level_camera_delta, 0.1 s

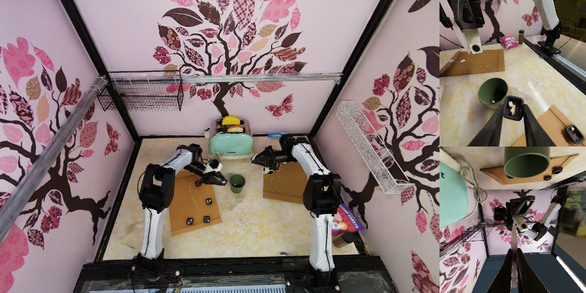R 158 692 508, -98 17 -6, 5 -2 -100, 9. L 3 772 451, 87 38 -30, -32 0 -95, 31. Camera 907, 0 76 65, 100 0 0

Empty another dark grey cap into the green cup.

R477504490502493497491 L536494516500504497489
